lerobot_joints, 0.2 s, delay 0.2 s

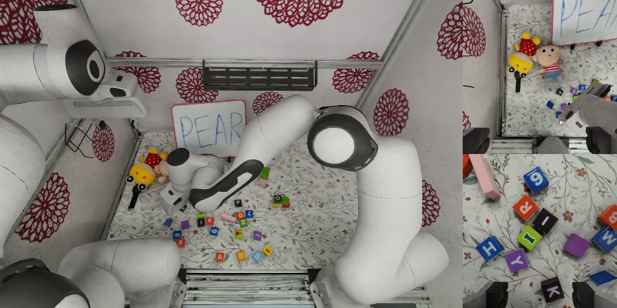R joints 18 38 44 -116 -40 139 -93, 283 219 102, 0 2 -100, -71 70 1, 51. L joints 4 -40 5 -136 3 96 52, 331 374 466, 0 0 -100, 1 -100 0, 78. Camera -125 62 888, 64 -1 -77, 0 -100 0
{"right_j1.pos": 18.5, "right_j2.pos": 38.2, "right_j3.pos": 44.3, "right_j4.pos": -115.6, "right_j5.pos": -40.3, "right_j6.pos": 138.6, "right_j7.pos": -92.6, "right_grip.pos": 66, "left_j1.pos": 4.3, "left_j2.pos": -40.2, "left_j3.pos": 5.5, "left_j4.pos": -136.4, "left_j5.pos": 3.4, "left_j6.pos": 96.0, "left_j7.pos": 52.3, "left_grip.pos": 100}

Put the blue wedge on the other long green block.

{"right_j1.pos": 27.9, "right_j2.pos": 47.3, "right_j3.pos": 43.6, "right_j4.pos": -103.2, "right_j5.pos": -43.4, "right_j6.pos": 132.4, "right_j7.pos": -102.5, "right_grip.pos": 67, "left_j1.pos": 4.3, "left_j2.pos": -40.2, "left_j3.pos": 5.5, "left_j4.pos": -136.4, "left_j5.pos": 3.4, "left_j6.pos": 96.0, "left_j7.pos": 52.3, "left_grip.pos": 100}
